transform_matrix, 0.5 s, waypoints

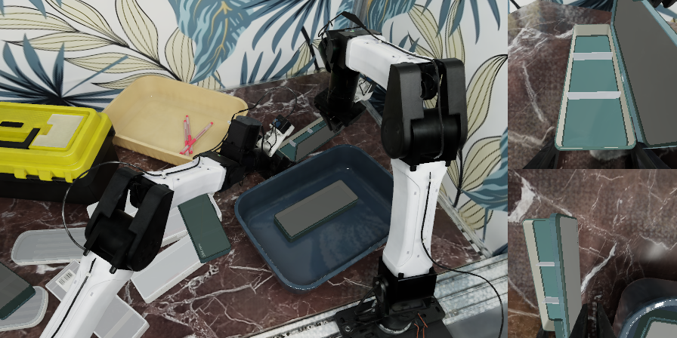R 415 -373 93, 11 -12 -99, -92 -39 -6, 9. L 427 -247 13, 33 -79 -52, -92 -39 1, 67. Camera -134 10 704, 61 -20 -77, -30 -95 1
right matrix: 0.376 -0.920 0.110 0.415 -0.914 -0.388 -0.119 -0.373 0.152 -0.056 -0.987 0.093; gripper: 0.009
left matrix: 0.205 -0.922 0.329 0.427 -0.473 -0.387 -0.791 -0.247 0.857 0.006 -0.516 0.013; gripper: 0.067

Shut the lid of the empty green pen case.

right matrix: 0.380 -0.920 0.097 0.413 -0.917 -0.389 -0.095 -0.373 0.125 -0.053 -0.991 0.077
left matrix: 0.205 -0.922 0.329 0.427 -0.473 -0.387 -0.791 -0.248 0.857 0.007 -0.516 0.013; gripper: 0.064
